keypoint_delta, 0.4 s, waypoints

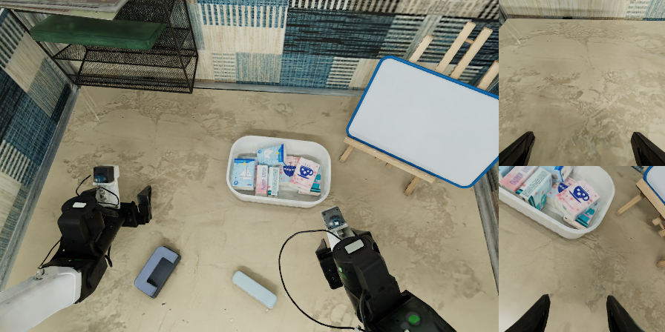R 176 646 139, -2 71 70, 92 -26 30, 58. L -292 703 269, 7 51 86, 100 0 -8, 93. Camera 762, -1 91 42, 100 1 0

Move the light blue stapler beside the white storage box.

R411482485511545396473559437
